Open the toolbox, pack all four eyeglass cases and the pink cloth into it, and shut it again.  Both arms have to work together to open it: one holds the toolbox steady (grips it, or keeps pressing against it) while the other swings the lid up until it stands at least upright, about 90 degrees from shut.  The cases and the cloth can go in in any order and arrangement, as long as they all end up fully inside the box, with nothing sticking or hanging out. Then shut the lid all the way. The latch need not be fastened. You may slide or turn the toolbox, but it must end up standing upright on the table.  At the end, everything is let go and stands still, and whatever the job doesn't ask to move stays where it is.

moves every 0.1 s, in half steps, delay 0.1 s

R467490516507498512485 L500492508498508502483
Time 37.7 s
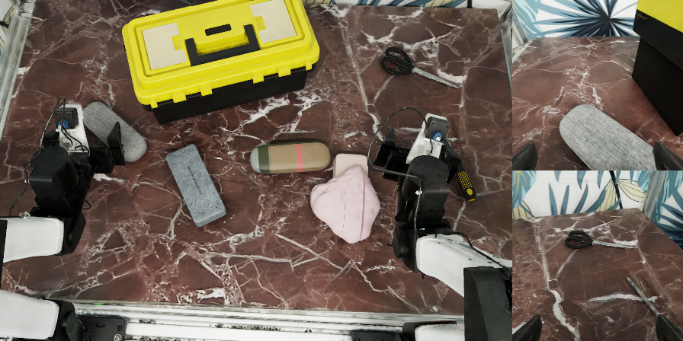C570 R573701339526536590596498473092 L417706347502536593600502498092

R434478532511494521485 L503482518494516504483
R391470549516490525492 L504466530492526506491
R367458558520488525500 L504452536493532508500
R359458557519492523500 L508452534489540509500
R361456551521496521500 L514462525483544509500
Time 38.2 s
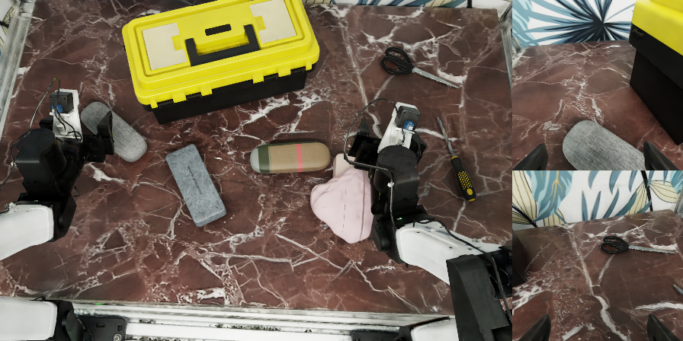C570 R551698346511534594598510485081 L416699353510538592599505487079

R363448551526502526500 L517468519481548509500
R365442548530506532500 L519466515480550507500
R366438544533512548500 L519464511480550507500
R366436540536516560500 L519464509480550505500
R378442530535520574500 L518468505480550503500
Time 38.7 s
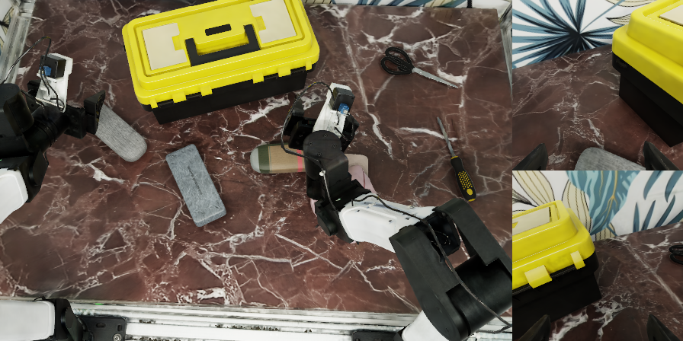C570 R516690356502519598594534492081 L417686361532546583591509460079

R387446521533522582500 L516480501476550501500
R400458508528524588500 L516484497476550501500
R406468500524524593500 L516480495478550499500
R407482488520522593500 L515476491482548497500
R407496480518520593500 L515472489484548495500
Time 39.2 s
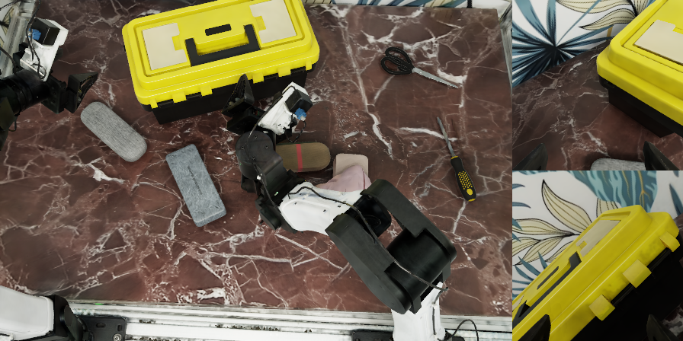C570 R492685357504505600564576493081 L417678366550554568577508437079

R404514468514520593500 L515474487486544493500
R399524462510518594500 L515474487485542491500
R408530468507518588500 L515480483487536491500
R418534477507518580500 L513482481489532491500
R447534493504518560500 L513486479489526491500
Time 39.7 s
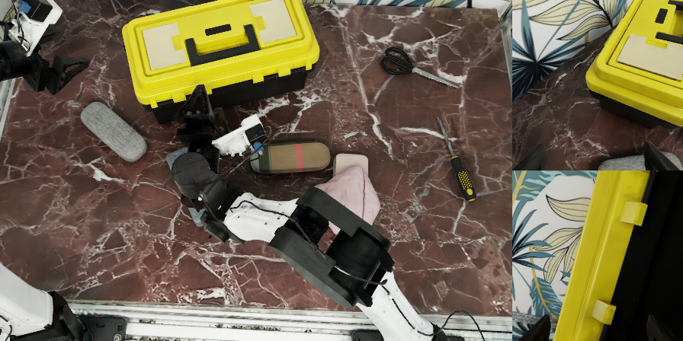C570 R472687351508502600519598497081 L418672368561557555564506423079

R470534504501518546500 L511488481491522489500
R490526505500514526500 L509494483493516490500
R498516502499510514500 L505500484493510490500
R500514498498506504500 L503500486495506490500
R498514496 L502498492495504490500
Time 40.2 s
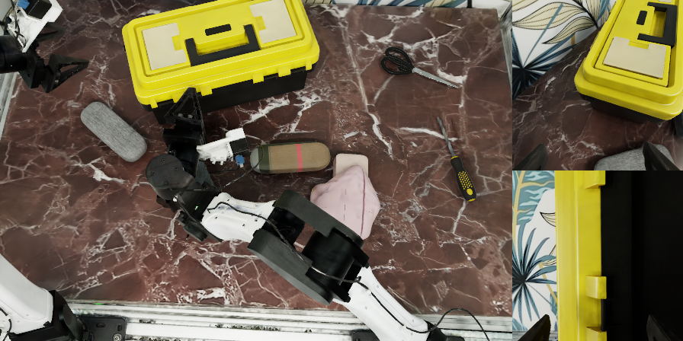C570 R469690352515502599498600498081 L419671367566557549558503418079

R496514496 L502496494498504492500
R496514498 L502498494498504492500
R496514496 L502498496498504492500
R496510496 L502498496
R496504496
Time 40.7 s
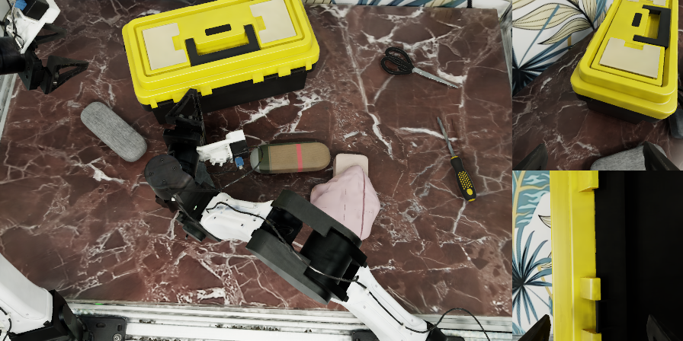C570 R468691352516503599499600497081 L419671366569556547556500417079

hold
hold
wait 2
R501498510
R499496518502498500500
R502498528
